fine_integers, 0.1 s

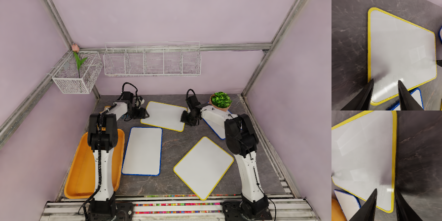R 487 -68 23, 29 33 -90, -24 -88 -40, 34. L 533 194 31, 31 -50 -81, -27 -86 43, 48. Camera -45 56 793, 63 -1 -77, -1 -100 0
48690,-6768,2302,-27030,4198,-3445,3353,53283,19431,3073,25780,-2508,5162,4801

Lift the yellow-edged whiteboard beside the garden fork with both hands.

48595,-6526,2300,-26930,4087,-3355,3392,52928,19683,2288,26023,-2373,4872,4786
